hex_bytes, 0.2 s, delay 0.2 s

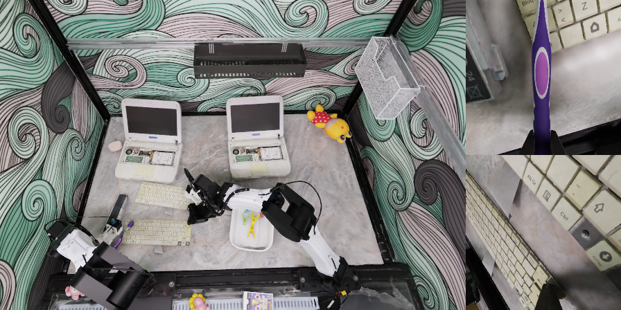R -146 973 318, -61 75 -25, 66 66 36, 0. L -413 947 184, 1 100 2, 93 0 -38, 13. Camera 987, 1 84 53, 100 -1 0

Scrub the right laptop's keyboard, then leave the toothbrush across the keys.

8027FF8058087FE800FFF83980A7E48057EC8E2E17
